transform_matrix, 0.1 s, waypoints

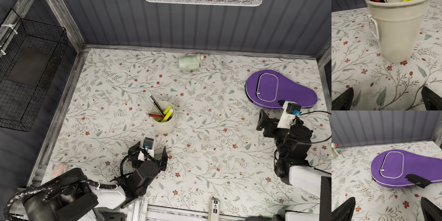R 376 -334 104, 94 -5 -34, -9 -99 -10, 94. L 268 123 40, 89 -13 -45, -18 -98 -9, 94. Camera 5 3 873, 45 7 -89, 3 -100 -7
right matrix: 0.328 -0.088 0.940 0.376 -0.122 -0.991 -0.051 -0.334 0.937 -0.098 -0.336 0.104; gripper: 0.094
left matrix: 0.427 -0.183 0.886 0.268 -0.160 -0.979 -0.125 0.123 0.890 -0.088 -0.447 0.040; gripper: 0.094

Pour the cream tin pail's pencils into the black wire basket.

left matrix: 0.342 -0.150 0.928 0.271 -0.074 -0.988 -0.132 0.097 0.937 -0.023 -0.349 0.060
